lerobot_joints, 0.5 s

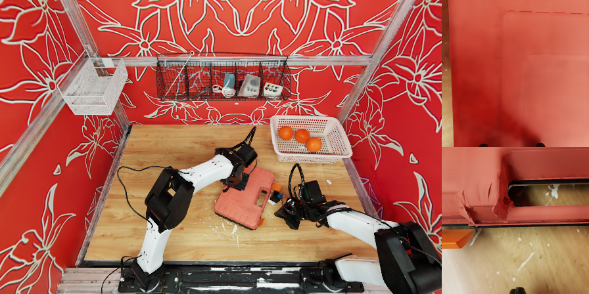R joints 16 75 25 -14 -28 -42, 222 -159 37, 26 56 -79, 90 -44 -2, 0. L joints -44 119 93 -49 -6 -19, 339 4 71, 25 -10 -96, -39 -92 -1, 29. Camera -131 63 876, 64 0 -77, 0 -100 0
{"right_j1.pos": 16.2, "right_j2.pos": 74.8, "right_j3.pos": 24.8, "right_j4.pos": -14.3, "right_j5.pos": -27.6, "right_j6.pos": -41.5, "right_grip.pos": 0, "left_j1.pos": -43.9, "left_j2.pos": 119.1, "left_j3.pos": 92.7, "left_j4.pos": -49.5, "left_j5.pos": -5.7, "left_j6.pos": -18.9, "left_grip.pos": 31}

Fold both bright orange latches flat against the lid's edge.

{"right_j1.pos": 3.9, "right_j2.pos": 89.5, "right_j3.pos": 36.6, "right_j4.pos": -19.7, "right_j5.pos": -34.6, "right_j6.pos": -58.3, "right_grip.pos": 0, "left_j1.pos": -43.9, "left_j2.pos": 119.9, "left_j3.pos": 92.6, "left_j4.pos": -50.2, "left_j5.pos": -4.7, "left_j6.pos": -19.1, "left_grip.pos": 30}
